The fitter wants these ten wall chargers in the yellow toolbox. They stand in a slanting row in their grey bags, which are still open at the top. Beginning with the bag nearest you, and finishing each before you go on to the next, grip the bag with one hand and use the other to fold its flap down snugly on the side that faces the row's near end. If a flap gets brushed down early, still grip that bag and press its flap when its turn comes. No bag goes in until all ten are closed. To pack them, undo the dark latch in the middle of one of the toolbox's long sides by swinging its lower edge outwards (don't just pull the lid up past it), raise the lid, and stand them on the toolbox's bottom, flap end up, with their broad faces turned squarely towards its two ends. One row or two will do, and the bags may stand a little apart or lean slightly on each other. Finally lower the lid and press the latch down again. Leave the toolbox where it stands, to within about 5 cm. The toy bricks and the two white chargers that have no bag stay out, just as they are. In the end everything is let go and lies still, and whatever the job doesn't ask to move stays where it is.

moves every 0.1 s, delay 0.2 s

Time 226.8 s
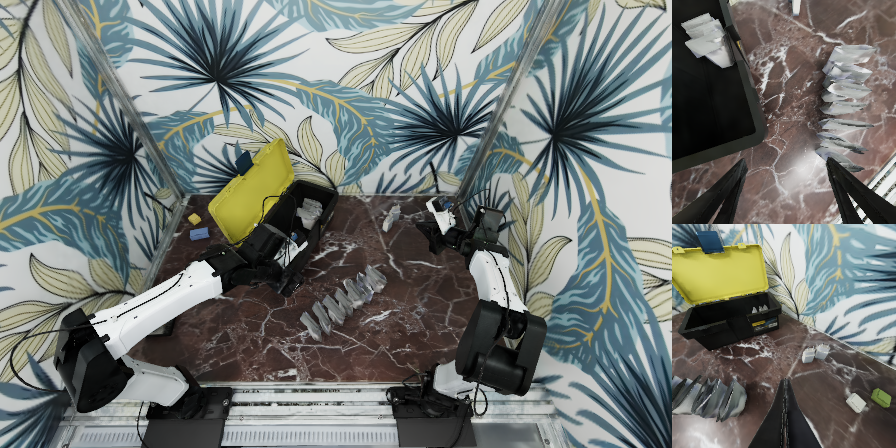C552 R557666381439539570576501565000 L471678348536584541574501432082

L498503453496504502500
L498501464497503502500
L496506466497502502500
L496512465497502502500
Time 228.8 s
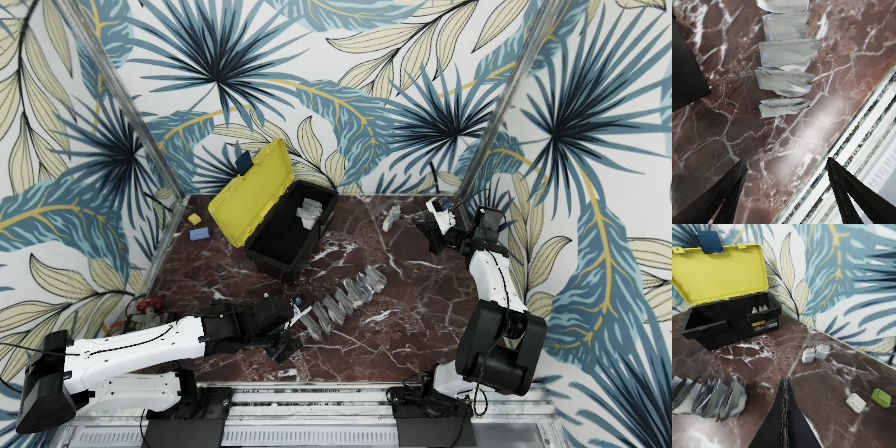C552 R557666381439539570576501565000 L473694314537588530564500423082

L503502499
L502501499
L501501499
hold
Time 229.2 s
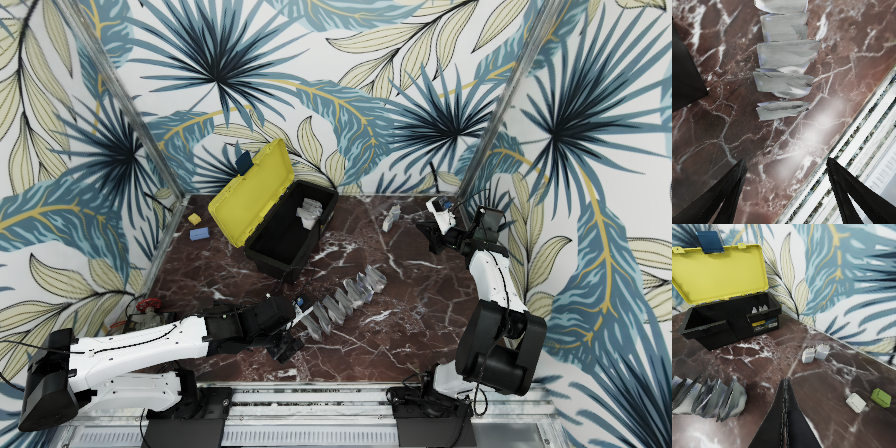C552 R557666381439539570576501565000 L473694314537588530563499423082

hold
hold
hold
hold
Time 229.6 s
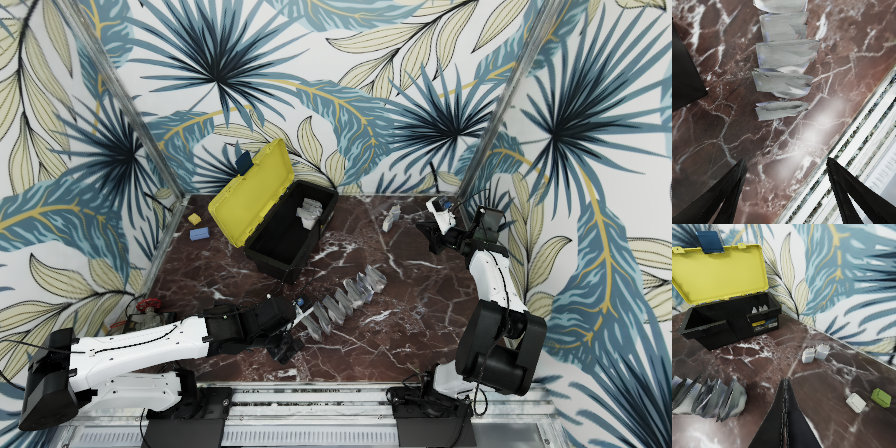C552 R557666381439539570576501565000 L473695314537588530564500423082

hold
L509510508
L516518514
L519520517
L519515517
L518509516502501497500
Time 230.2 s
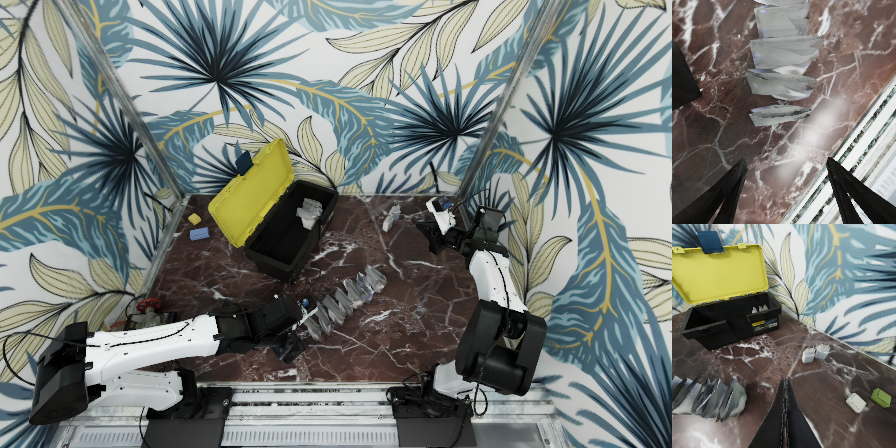C552 R557666381439539570576501565000 L477700316534590529564500423082

L517506515502502497500
L515504513502502497500
L513501512502502497500
L511497510501502497500
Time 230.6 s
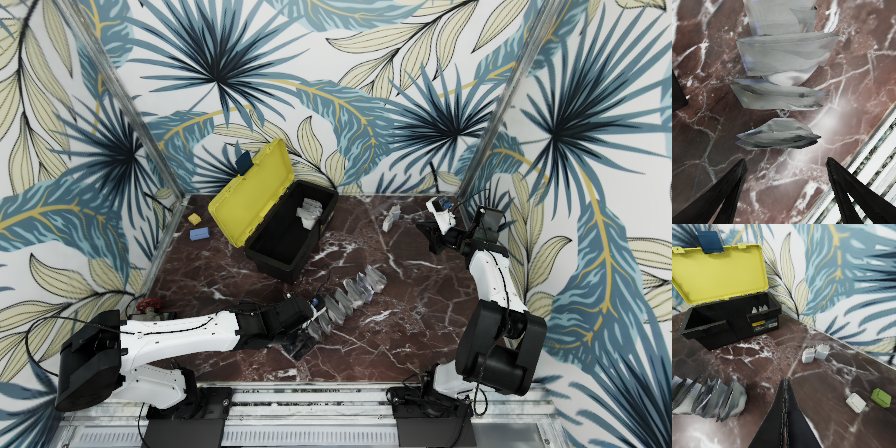C552 R557666381439539570576501565000 L481706319534590529564501423082

L510497509501502497500
L510497509501501497500
L511498510501501497500
L512498510501501497500
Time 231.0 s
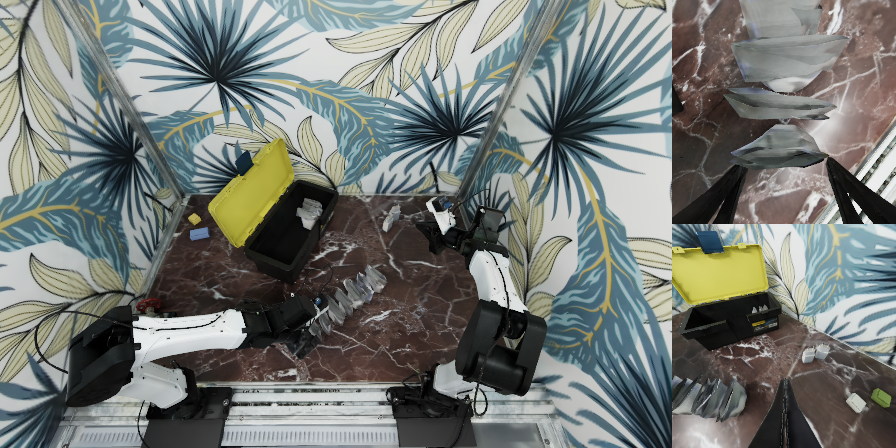C552 R557666381439539570576501565000 L482707320534589530564501423082

L511497510501501497500
L510494509501502497500
L509492508501502497500
L508492506501502497500
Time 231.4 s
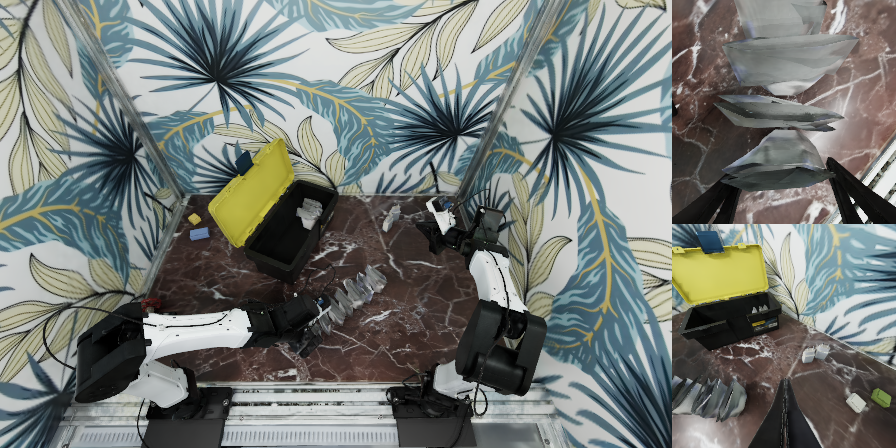C552 R557666381439539570576501565000 L483709321534589530564501423082

L507492505500502497500
L506493505
L506493504
L505495503
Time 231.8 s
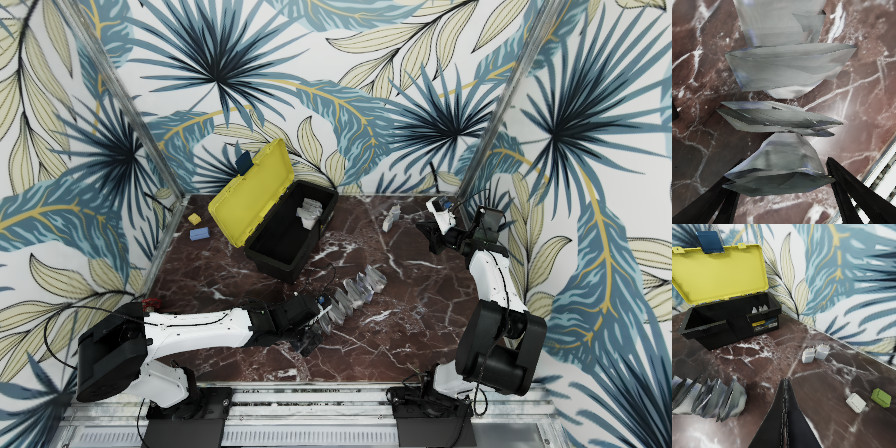C552 R557666381439539570576501565000 L484709322535589530564501423082

L503497501
hold
hold
hold
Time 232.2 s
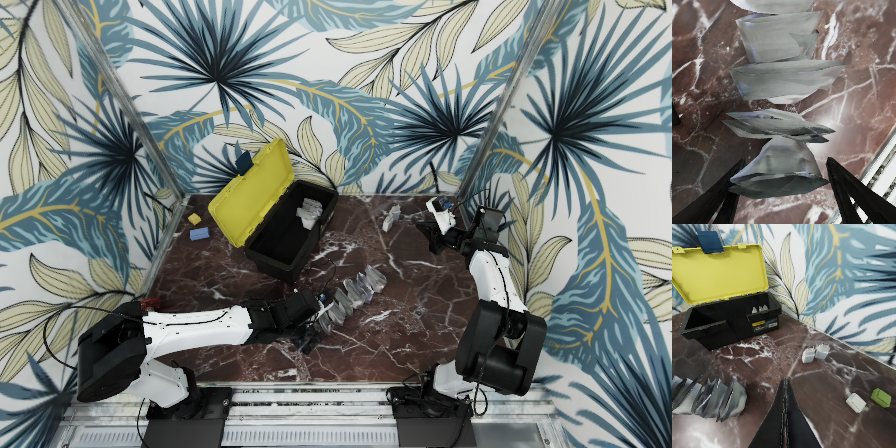C552 R557666381439539570576501565000 L485707323537588530563500422082

L500500500500499500460
L500500500500499500460
L500500500500499500477
L499500500500499500484
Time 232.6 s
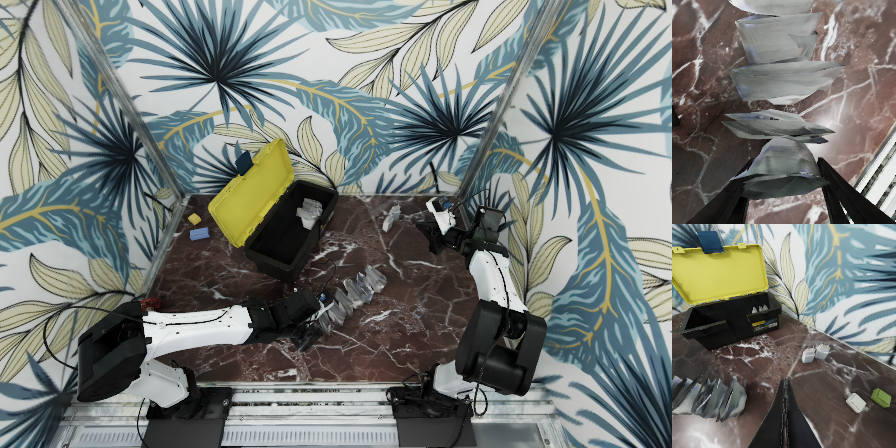C552 R557666381439539570576501565000 L485707323537588529562500422060

L499500500500500501484
L500500500500500501484
L496489497
L492478493
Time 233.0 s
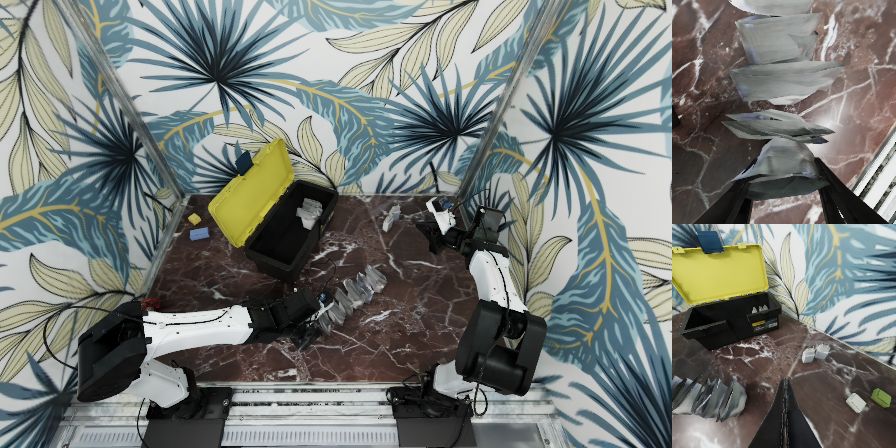C552 R557666381439539570576501565000 L485707323537588529562500422057

L485458500503499497490
L480440508506499494490
L478431516507499492490
L476433520507500493490
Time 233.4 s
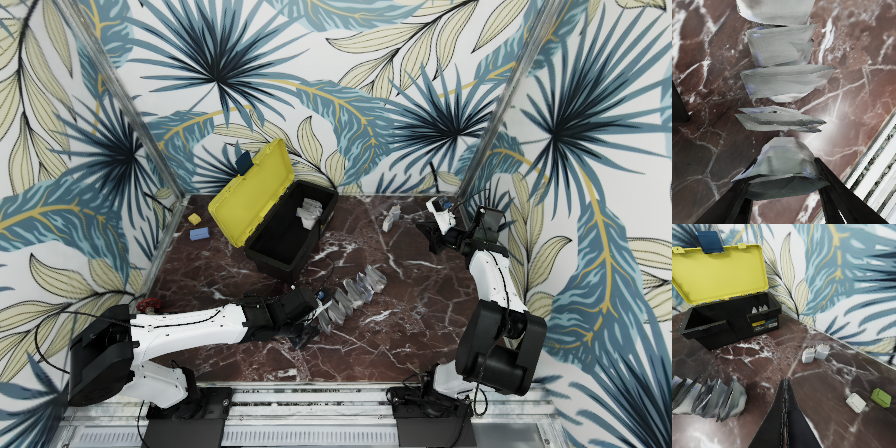C552 R557666381439539570576501565000 L483700323538588530563500422057

L478442523505500496490
L481449525503500499490
L485456533501498500490
L488461539500497501490
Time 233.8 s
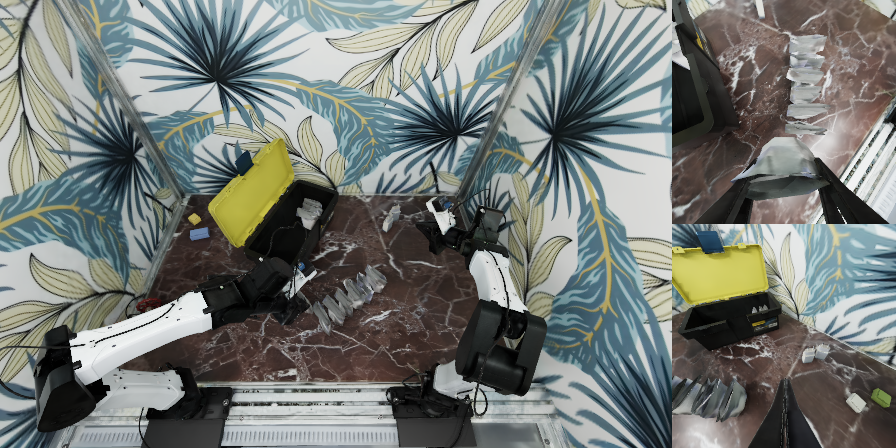C552 R557666381439539570576501565000 L478678333544580540567500426057

L491478540499496502490
L492489537498497502490
L493495532498497502490
L494497534499497501490
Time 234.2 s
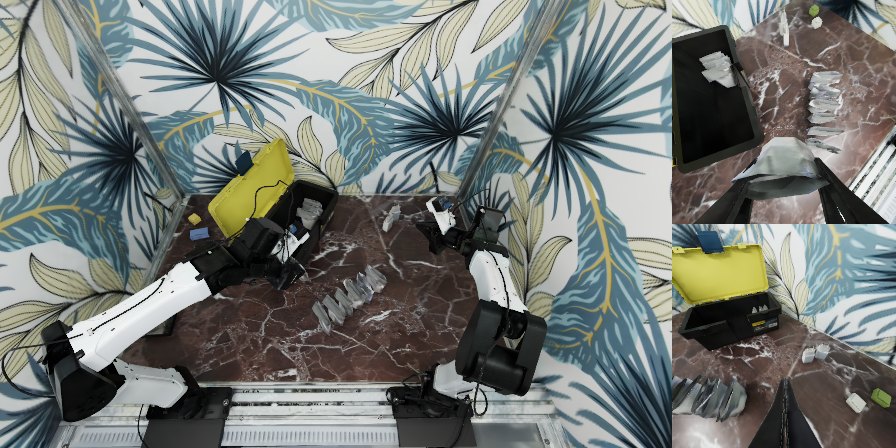C552 R557666381439539570576501565000 L475664350542579546573501432057

L496497536500496500490
L496499539501496499490
L498499527
L498499528502498498490
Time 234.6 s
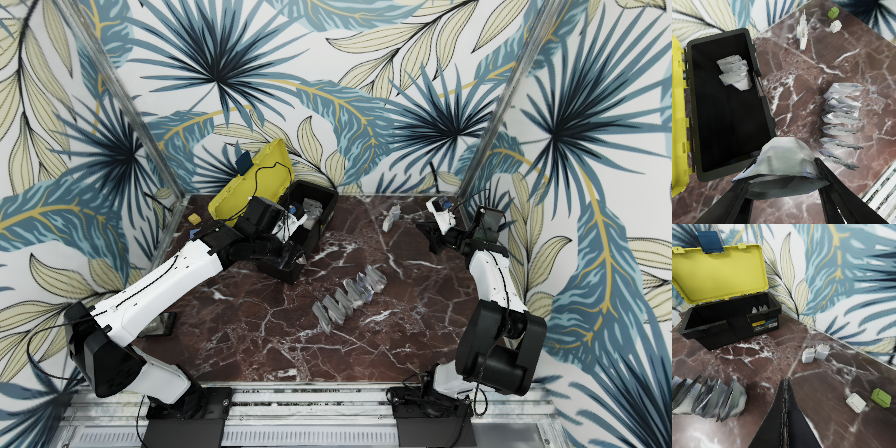C552 R557666381439539570576501565000 L473664361538580547578501437057

L499496533503497498490
L499495543503495497490
L500495534503497498490
L499497533503497498490
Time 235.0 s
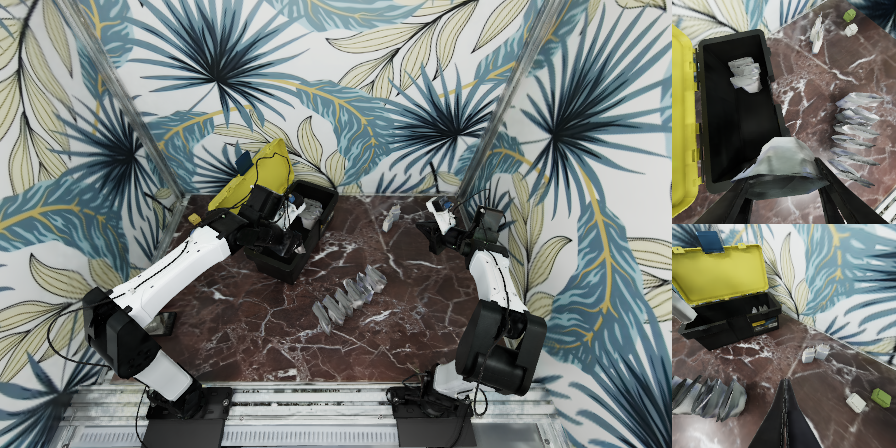C552 R557666381439539570576501565000 L471665371534580549581501441057

L499496535503496498490
L498495543504495497490
L498498532503496498490
L497499531502496498490
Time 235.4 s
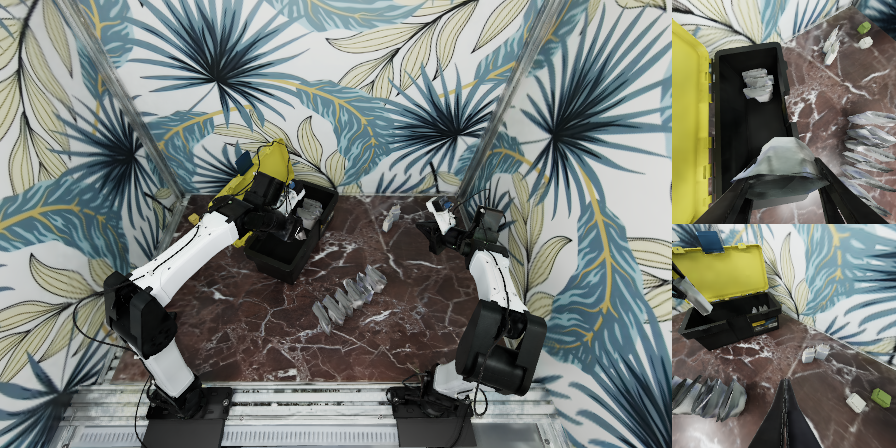C552 R557666381439539570576501565000 L471665383532579552584501446057

L498497535502495498490
L497496544503493498490
L496501530501494499490
L495512525498495500490
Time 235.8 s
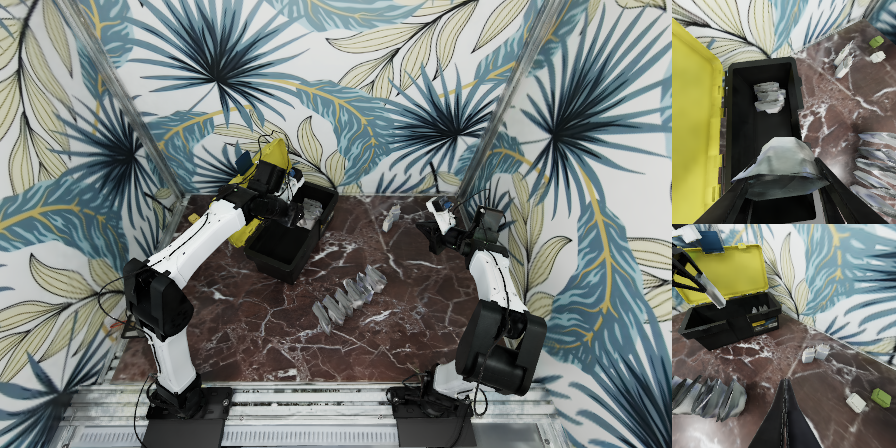C552 R557666381439539570576501565000 L471665395531577556587501450057

L495518526496494501490
L495516527497494501490
L494528520494495502490
L495538511492496503490
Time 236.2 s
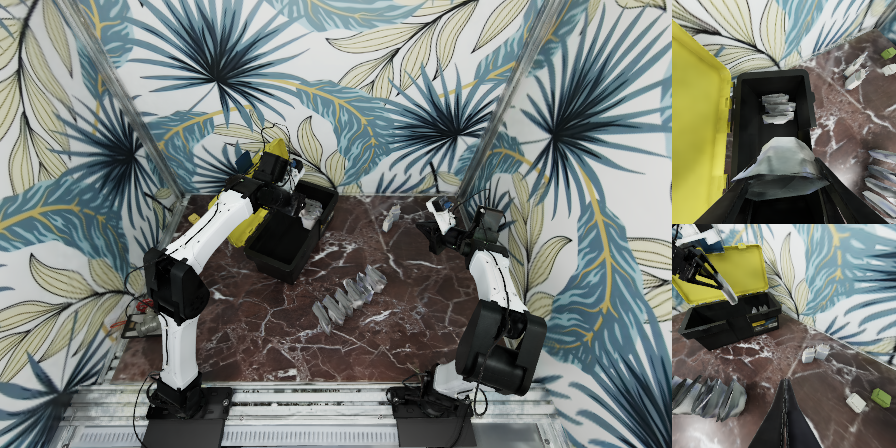C552 R557666381439539570576501565000 L471667405529577557589501454057

L497538508492497503490
L498541507492498504490
L498539506492498504490
L498534505493498503490
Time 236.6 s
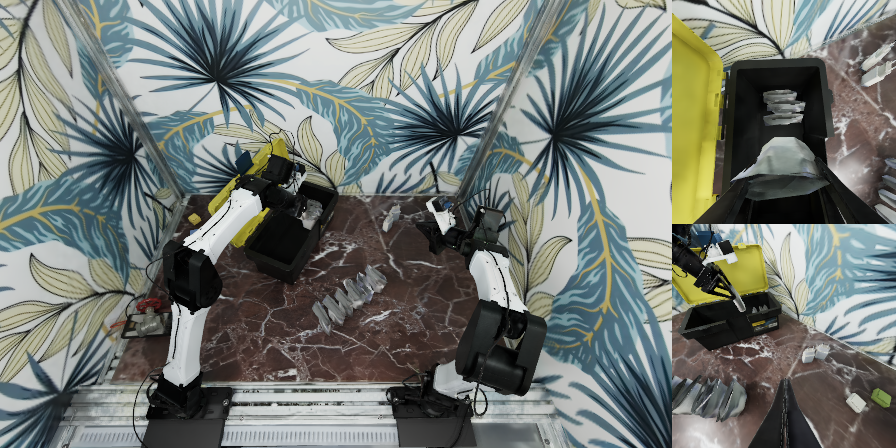C552 R557666381439539570576501565000 L471680410524583550590500456057

L497529504494498503490
L497518502496498502490
L497514503
L497512504
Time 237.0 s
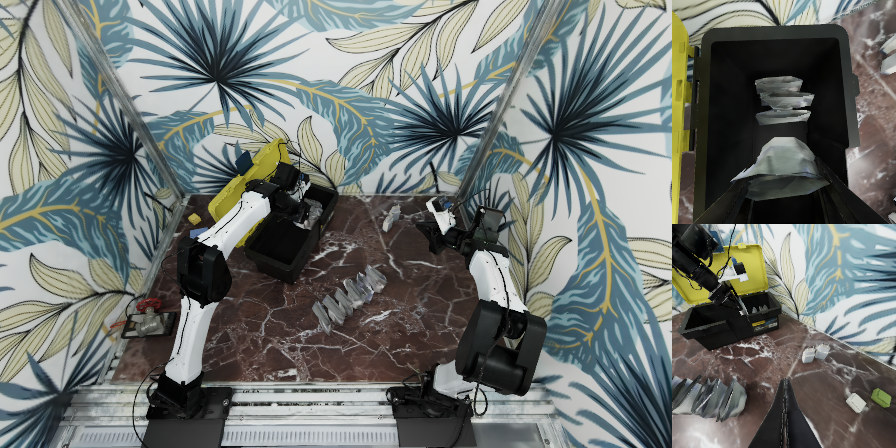C552 R557666381439539570576501565000 L471690411522587545590500457057

L498514504
L498516505499499501490
L498518505
L498519504
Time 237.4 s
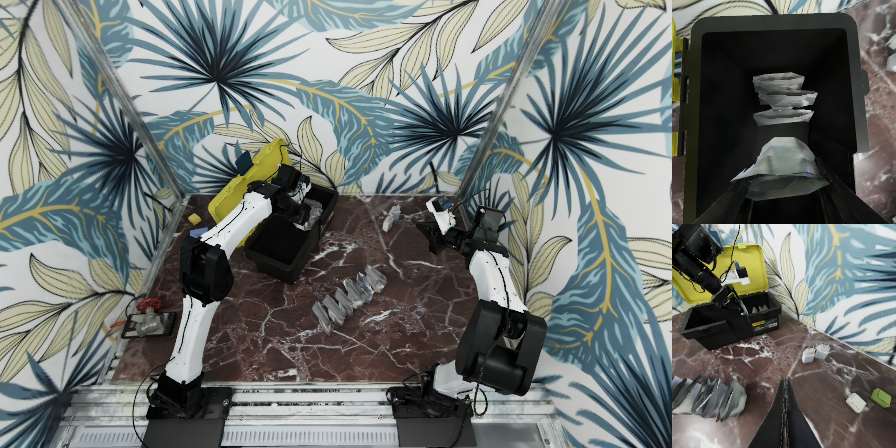C552 R557666381439539570576501565000 L472692412521587544590500457057

L498516505
L498513505500499501490
L498512504
L497512503
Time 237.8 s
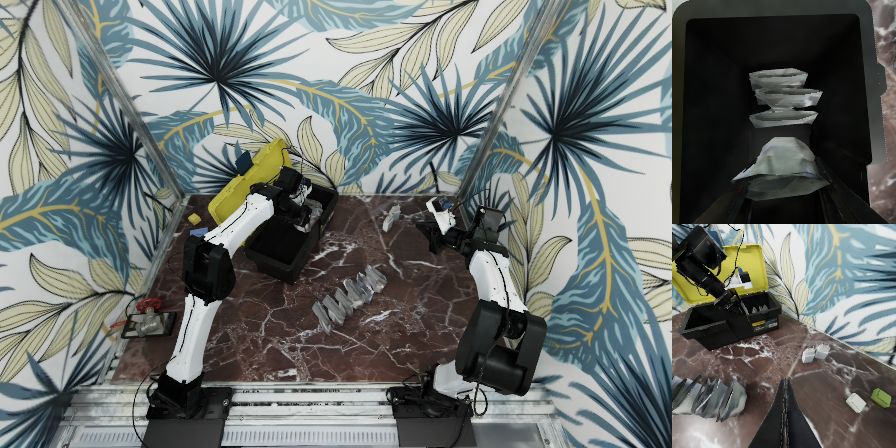C552 R557666381439539570576501565000 L472695412521588543590500457057

L497509503
L497506503
L497505503
L498505502
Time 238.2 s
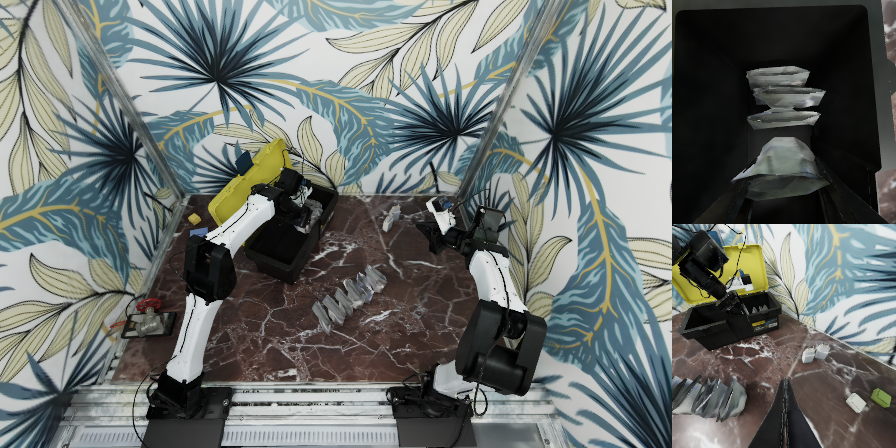C552 R557666381439539570576501565000 L472697413521588543590500457057

L498505501
L499504500
L499503499
L499503499
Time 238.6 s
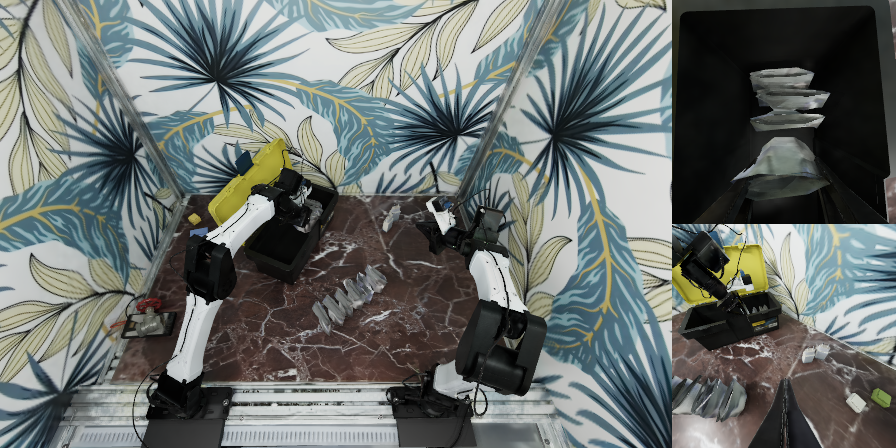C552 R557666381439539570576501565000 L471697414520588544590501457057

L500502499
L500502499
hold
hold
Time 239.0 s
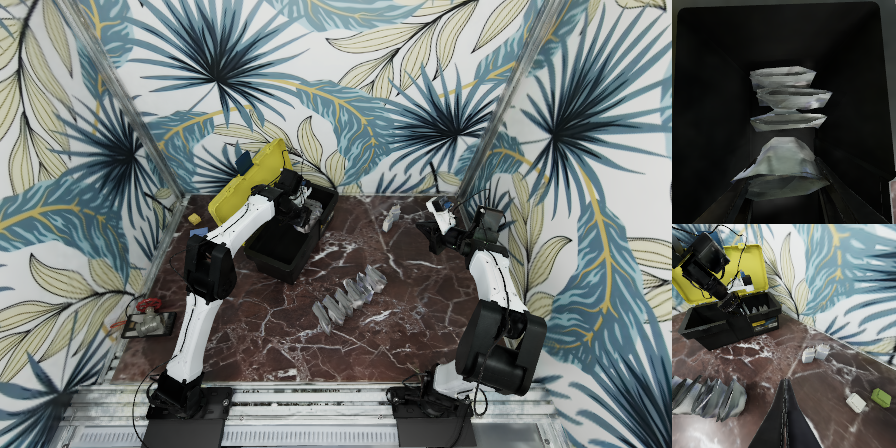C552 R557666381439539570576501565000 L471698414520588544591501458057

hold
L502504504
L504509507
L504508508
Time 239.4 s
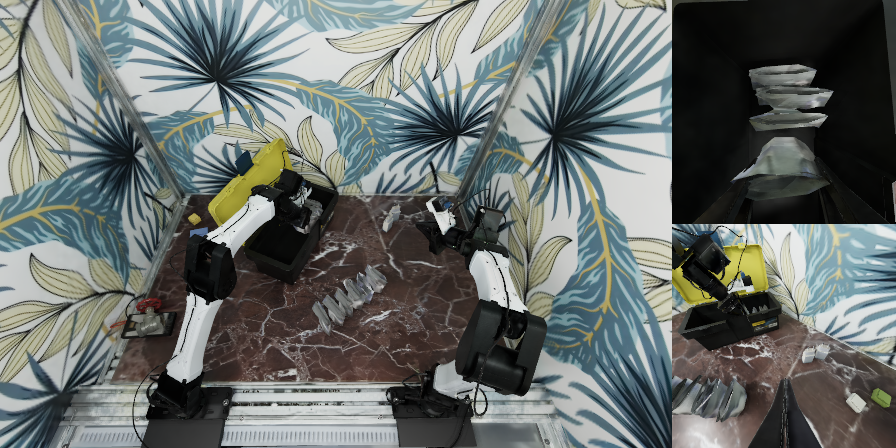C552 R557666381439539570576501565000 L471698413520588543591501458057

L504505509
L504498509
L505495510503500498490
L504494509
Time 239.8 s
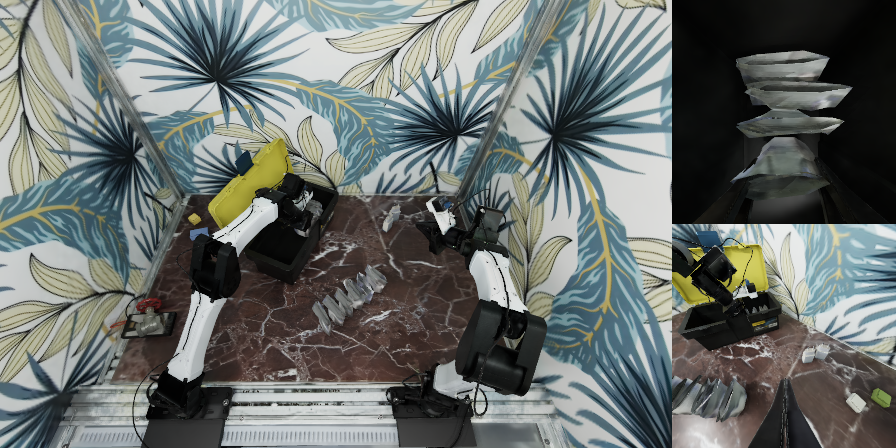C552 R557666381439539570576501565000 L472704414519589541591501458057

L504497508
L504498508
L504498508
L504496508
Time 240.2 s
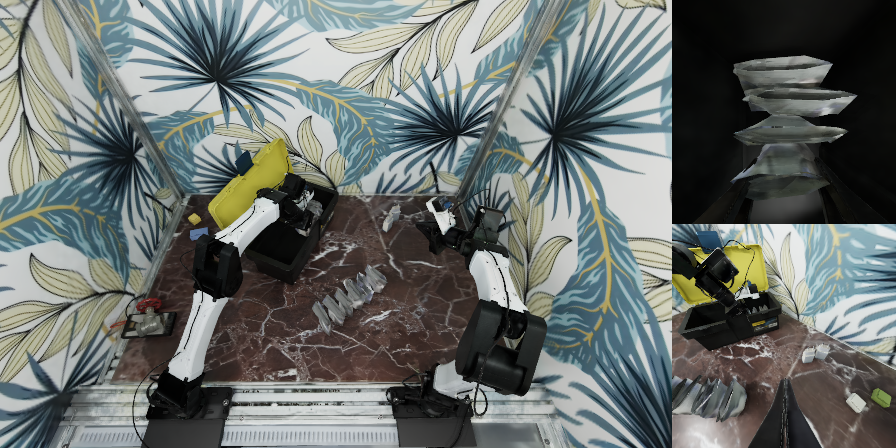C552 R557666381439539570576501565000 L472706416519589541591501458057

L503498507
L503498506
L503498505
L503498505
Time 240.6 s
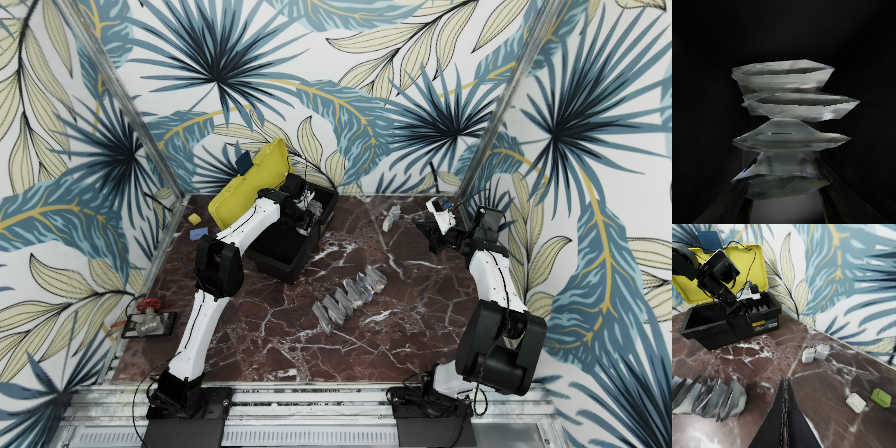C552 R557666381439539570576501565000 L473706417519589542591501458057

L503498505
L503498505
L503498505
L502498504
L501498502
L501498501
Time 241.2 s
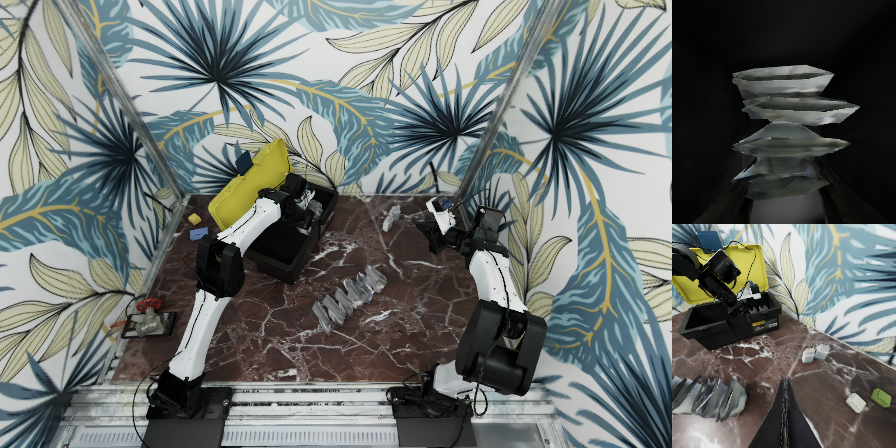C552 R557666381439539570576501565000 L473706418519588543591501458057

L501498500
L500498500
hold
hold
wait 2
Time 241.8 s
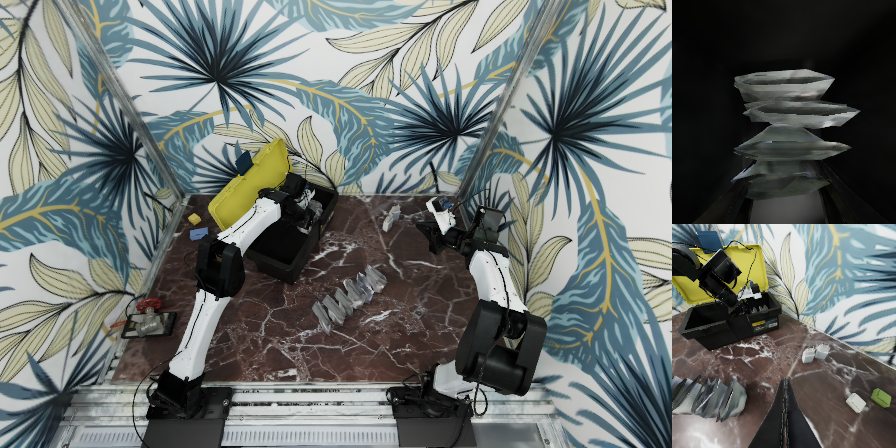C552 R557666381439539570576501565000 L473706418520588544591501458057

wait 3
L501499499499500500518
L501499499499500500518
L501499499499500500514
L500501498
L500503497
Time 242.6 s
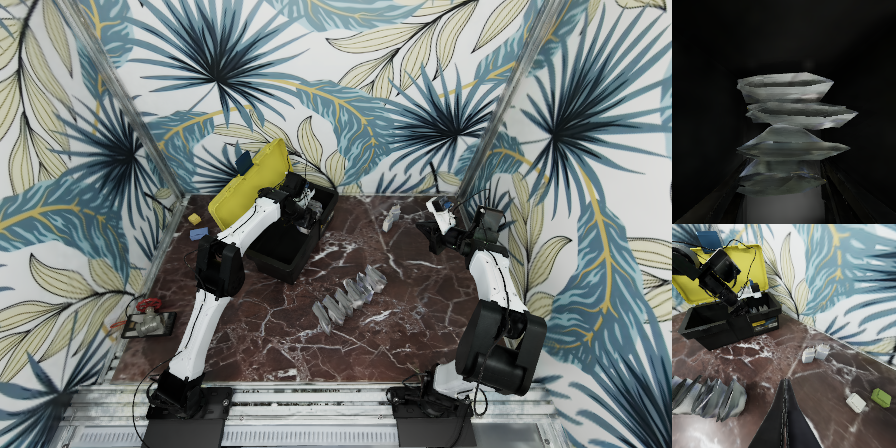C552 R557666381439539570576501565000 L473705419520587544591500458073

L500503498
L499485496
L498467494
L496448489503500499505
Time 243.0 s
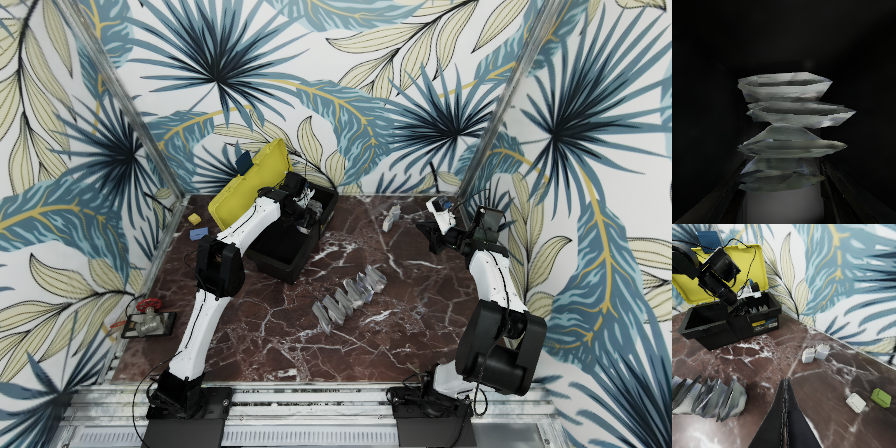C552 R557666381439539570576501565000 L473704418520588543591500458073

L494439484505500498505
L492439472506501498507
L494428468510502496505
L499437463511503496500
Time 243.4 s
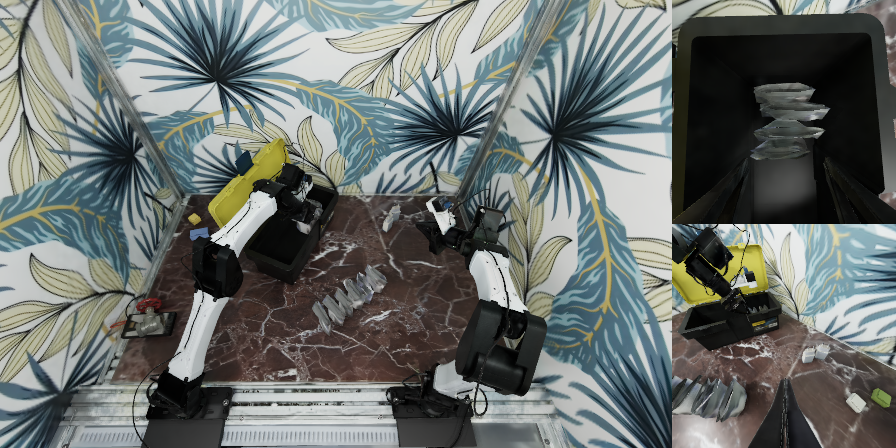C552 R557666381439539570576501565000 L472694416520587544591500458079

L504450464511505496500
L509469465508506497500
L512483463506508498500
L512488461505508499500
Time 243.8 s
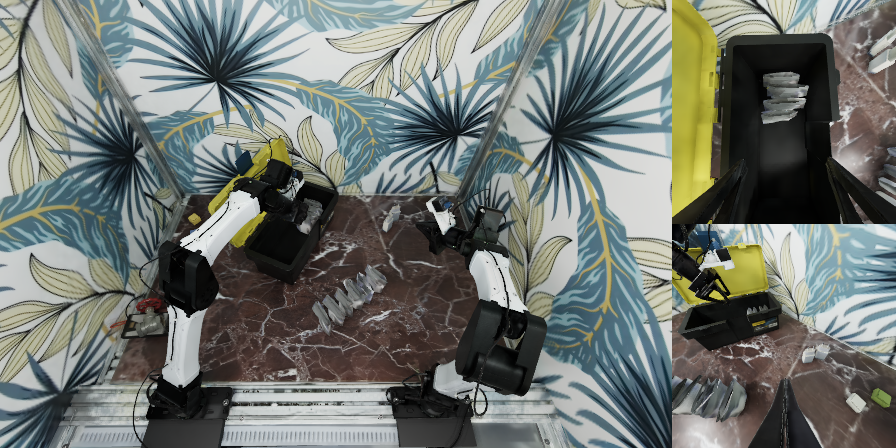C552 R557666381439539570576501565000 L468679403523585547590500457082

L511487458505508499500
L511481470506507498500
L510480470506507498500
L509484467506508499500
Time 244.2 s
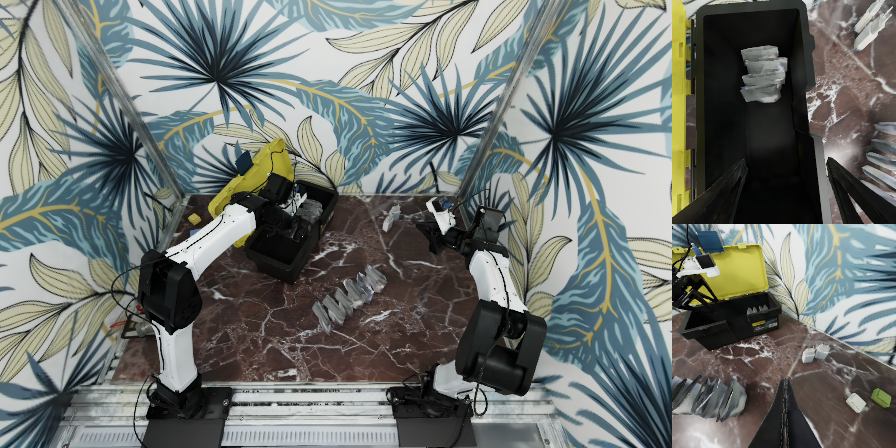C552 R557666381439539570576501565000 L470681389525586544587500452082

L508490457504509500500
L508488465504508499500
L508487467505507499500
L507489466505507499500
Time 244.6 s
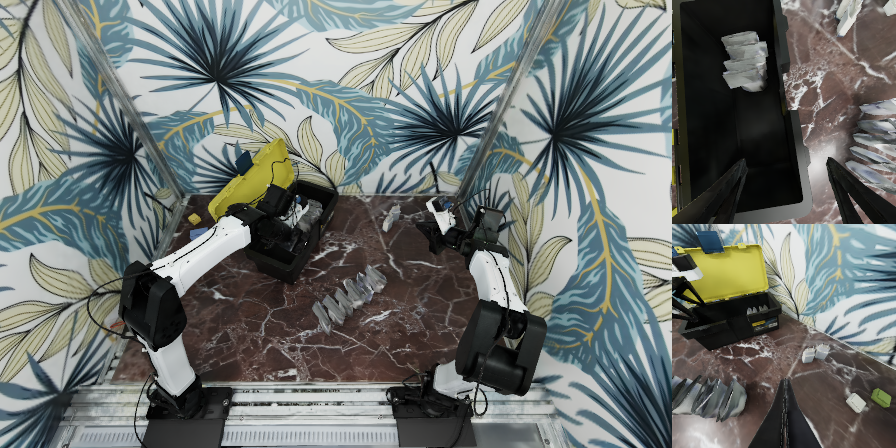C552 R557666381439539570576501565000 L472680378527587542584499446082

L508492457503508500500
L507490466504506499500
L505490466504506499500
L503493463503505500500
